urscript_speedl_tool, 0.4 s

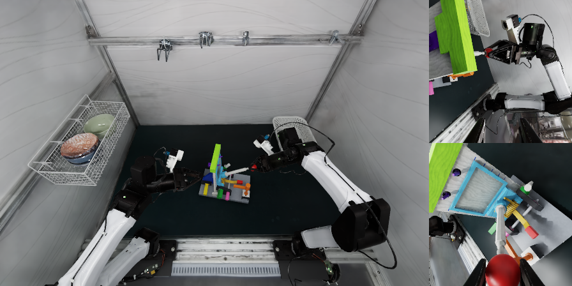R 161 641 405, -74 66 12, 63 62 47, 31. L -63 555 311, 93 21 29, 29 -92 -27, 36. Camera 862, -1 76 65, 100 1 0

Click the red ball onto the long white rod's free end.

speedl(in_tool([0.000, -0.002, 0.007, 0.03, 0.02, 0.00]), a=5) # right
rq_move(255) # right
speedl(in_tool([0.000, 0.000, 0.000, 0.00, 0.00, 0.00]), a=5) # left
rq_move(157) # left
